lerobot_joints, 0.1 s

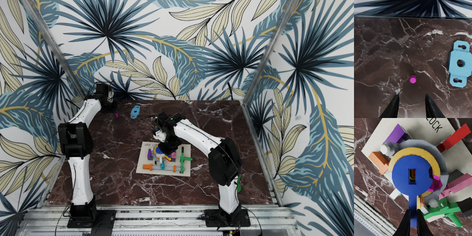R joints 41 111 96 -71 -10 -4, 269 -30 119, -9 18 -98, 69 -70 -19, 10. L joints 1 133 120 -45 -1 -2, 579 320 95, 50 3 -87, 5 -100 0, 35. Camera -113 -65 890, 62 -1 -79, -1 -100 1
{"right_j1.pos": 41.0, "right_j2.pos": 111.1, "right_j3.pos": 95.8, "right_j4.pos": -71.1, "right_j5.pos": -9.9, "right_j6.pos": -3.7, "right_grip.pos": 11, "left_j1.pos": 0.9, "left_j2.pos": 133.4, "left_j3.pos": 119.6, "left_j4.pos": -45.1, "left_j5.pos": -1.1, "left_j6.pos": -2.2, "left_grip.pos": 37}

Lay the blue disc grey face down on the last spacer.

{"right_j1.pos": 42.5, "right_j2.pos": 108.6, "right_j3.pos": 92.5, "right_j4.pos": -66.7, "right_j5.pos": -7.4, "right_j6.pos": -2.4, "right_grip.pos": 0, "left_j1.pos": 0.9, "left_j2.pos": 133.4, "left_j3.pos": 119.6, "left_j4.pos": -45.1, "left_j5.pos": -1.1, "left_j6.pos": -2.2, "left_grip.pos": 38}
